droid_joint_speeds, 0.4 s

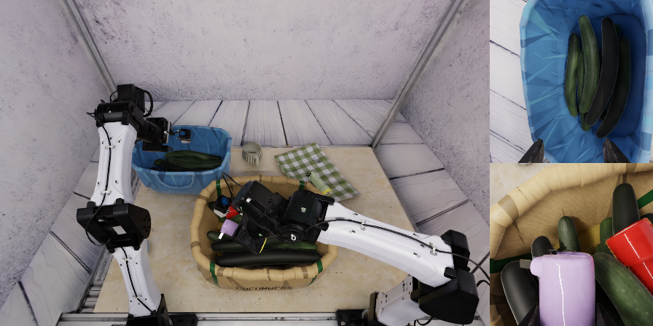R joints 64 94 92 -55 -2 0, 188 72 233, 25 49 -84, 89 -45 0, 36. L joints 5 122 144 -81 17 101, 487 301 292, 52 -26 -81, -83 9 -56, 43. Camera -70 61 803, 66 -1 -75, -3 -100 -1

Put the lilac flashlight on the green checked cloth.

[0.00, 0.19, 0.73, -0.54, 0.00, 0.00, 0.71, 0.00, 0.00, 0.00, 0.00, 0.00, 0.00, 0.51]
